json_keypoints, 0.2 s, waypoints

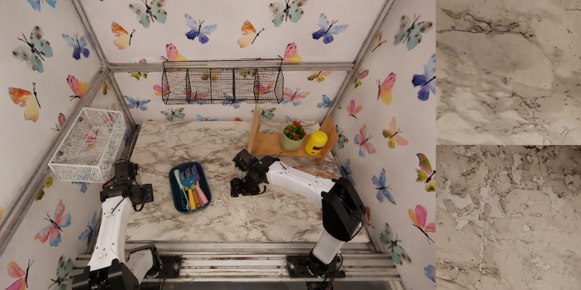R 253 -29 103, 3 30 -95, 20 -94 -29, 60. L 227 357 140, 37 9 -92, 23 -97 0, 59. Camera -108 55 894, 62 0 -79, 0 -100 -1
{"right": {"points": [249.4, -65.4, 217.2, 245.3, 8.4, 114.5, 261.2, -66.4, 91.2]}, "left": {"points": [182.4, 346.7, 251.3, 236.4, 318.7, 140.5, 218.4, 395.9, 140.5]}}

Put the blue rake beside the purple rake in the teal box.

{"right": {"points": [248.6, -101.4, 244.8, 255.4, -19.7, 148.5, 274.7, -92.2, 121.4]}, "left": {"points": [182.6, 346.8, 251.3, 236.7, 318.4, 140.6, 218.6, 396.3, 140.7]}}
